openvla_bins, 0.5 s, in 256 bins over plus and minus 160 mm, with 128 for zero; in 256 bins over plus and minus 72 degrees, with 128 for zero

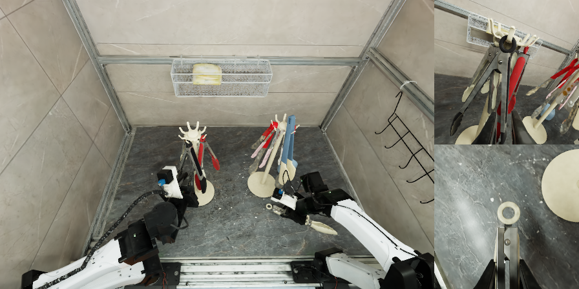R 266 269 818, -43 43 79, 42 -68 60, 26. L -90 98 641, 22 -71 66, 93 -4 -35, 17. Camera 886, 1 -64 -77

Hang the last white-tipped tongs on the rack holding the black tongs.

128 127 128 128 128 128 0 128 128 128 128 128 128 46
